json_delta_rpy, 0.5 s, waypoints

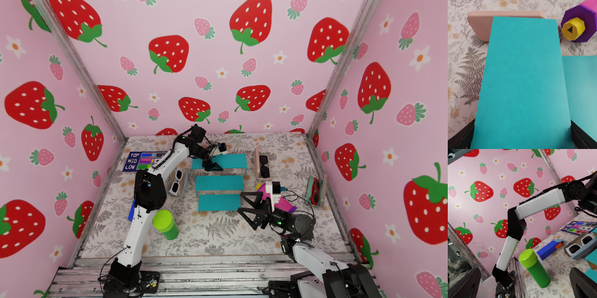R 218 -96 275, 25 94 23, 84 -9 -54, 96. L 505 10 109, 9 -72 -69, -100 -8 -5, 79. Camera -77 -64 900, 64 6 -76, 7 -100 -2

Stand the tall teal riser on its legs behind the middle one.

{"right": {"position": {"x": -0.2, "y": -0.1, "z": 0.5}, "rotation": {"roll": 0.0, "pitch": -0.1, "yaw": -0.4}}, "left": {"position": {"x": -0.4, "y": 0.4, "z": -31.2}, "rotation": {"roll": 1.3, "pitch": 1.3, "yaw": 0.5}, "grip": 0.39}}
